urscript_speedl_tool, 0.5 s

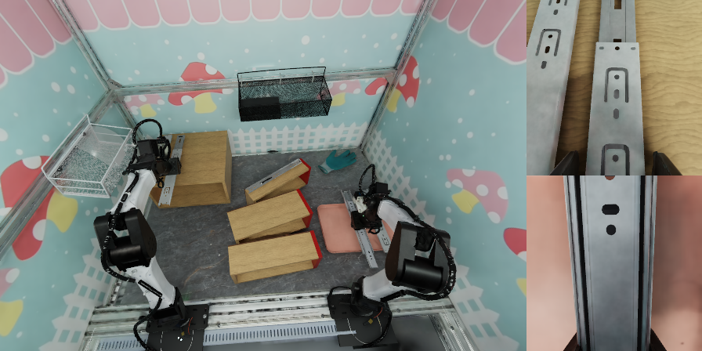R 368 824 404, -2 98 22, 100 1 3, 41. L -403 670 609, -6 70 71, 100 1 8, 54. Camera 863, -2 77 63, 100 3 0

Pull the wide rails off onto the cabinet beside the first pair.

speedl(in_tool([0.061, -0.101, -0.198, -0.42, 0.20, -0.91]), a=5) # right
rq_move(255) # right
speedl(in_tool([-0.009, 0.003, -0.023, -0.03, -0.02, 0.00]), a=5) # left
rq_move(105) # left
